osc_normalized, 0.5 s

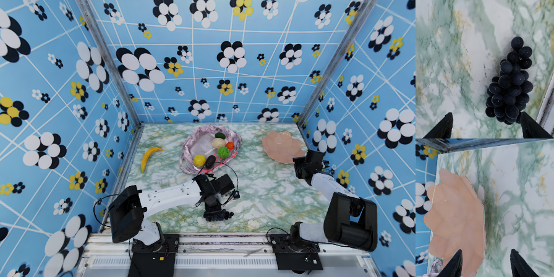R 350 -406 97, 67 -22 -71, -75 -21 -63, 52. L 146 45 99, 15 -16 -98, -98 -15 -13, 75. Camera -123 72 888, 64 0 -77, 0 -100 -1

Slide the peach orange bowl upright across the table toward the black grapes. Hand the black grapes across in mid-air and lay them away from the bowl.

[0.000, 0.000, 0.000, 0.000, 0.000, 0.000, -0.11, -0.088, -0.098, 0.007, 0.071, 0.072, -0.108, -0.59]
